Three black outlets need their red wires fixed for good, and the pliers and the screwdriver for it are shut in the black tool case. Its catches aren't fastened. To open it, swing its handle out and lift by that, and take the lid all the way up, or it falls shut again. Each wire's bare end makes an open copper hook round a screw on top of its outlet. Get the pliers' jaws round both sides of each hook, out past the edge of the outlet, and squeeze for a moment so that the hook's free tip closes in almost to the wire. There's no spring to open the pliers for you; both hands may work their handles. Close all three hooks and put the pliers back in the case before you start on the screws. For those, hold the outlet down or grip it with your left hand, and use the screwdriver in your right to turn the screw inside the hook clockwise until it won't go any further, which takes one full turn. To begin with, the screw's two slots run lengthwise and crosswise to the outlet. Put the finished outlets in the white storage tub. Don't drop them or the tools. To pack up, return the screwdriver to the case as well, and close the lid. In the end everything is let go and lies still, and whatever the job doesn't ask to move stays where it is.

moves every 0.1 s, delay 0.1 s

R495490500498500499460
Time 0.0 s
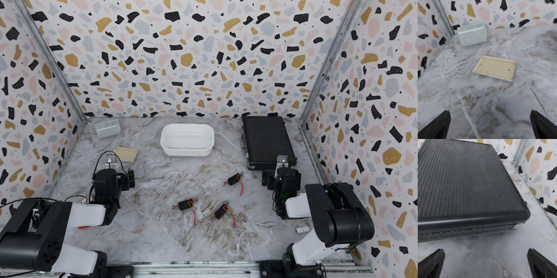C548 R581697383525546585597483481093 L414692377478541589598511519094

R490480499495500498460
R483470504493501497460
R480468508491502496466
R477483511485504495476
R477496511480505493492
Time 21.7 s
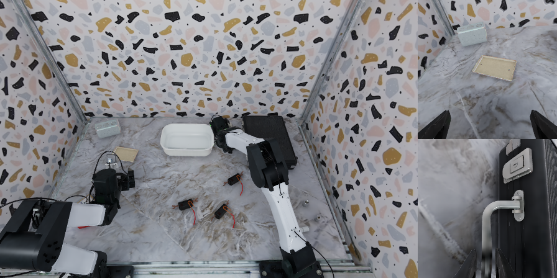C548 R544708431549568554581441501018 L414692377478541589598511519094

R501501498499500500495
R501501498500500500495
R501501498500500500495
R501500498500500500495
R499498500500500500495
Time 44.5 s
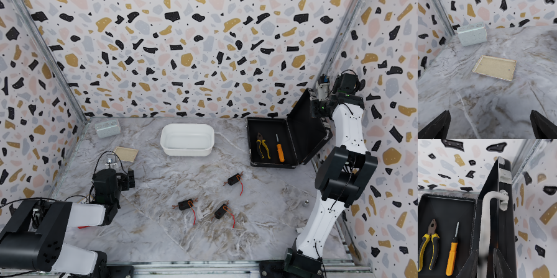C548 R614650428509570571599488500016 L414692377478541589598511519094

R497500499
R498500499500499499506
R498500499
R498500499
hold
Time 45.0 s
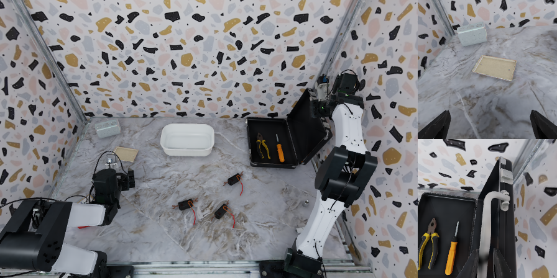C548 R614650428508570570599486502015 L414692377478541589598511519094

hold
hold
hold
hold
hold
hold
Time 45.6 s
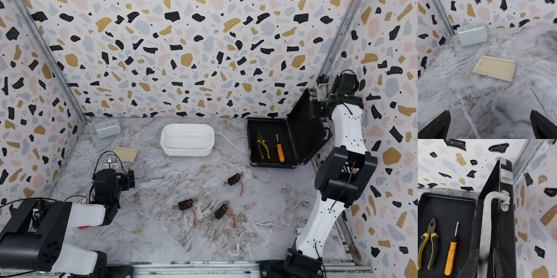C548 R613650428509570571599486502015 L414692377478541589598511519094

hold
R500500500499500501514
R501499501499500501514
R501498502500501501509
R503497503
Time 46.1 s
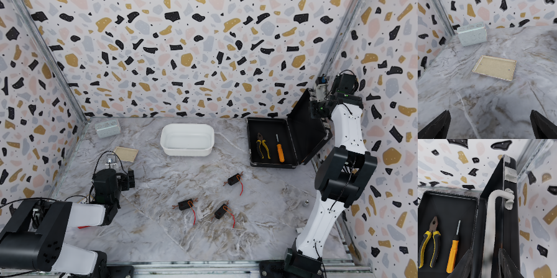C548 R612651427507572569599487503028 L414692377478541589598511519094

R504497504
R505497504
R505497504
R504497504
R504498504
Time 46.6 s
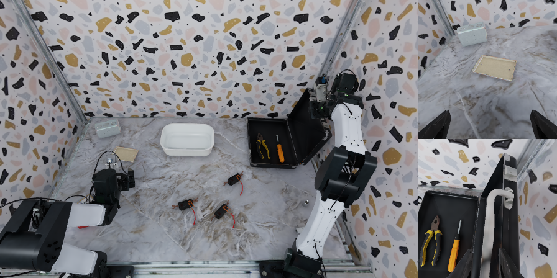C548 R612651427508572569599488502028 L414692377478541589598511519094

R504498504
R503498504
R502497504
R501497504
R500497504
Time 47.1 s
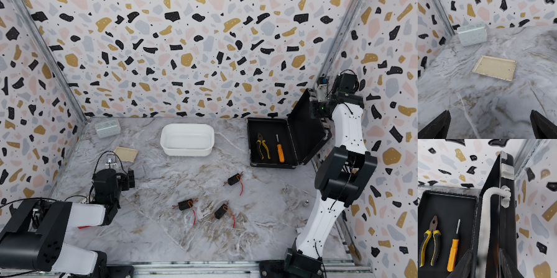C548 R614651427509572568599488501028 L414692377478541589598511519094

R499496504
R499496504
R499496503
R498496503
R498496503
R498489502503499499500
R497482502504499498500
R497475501506499498500
R496470500507499498500
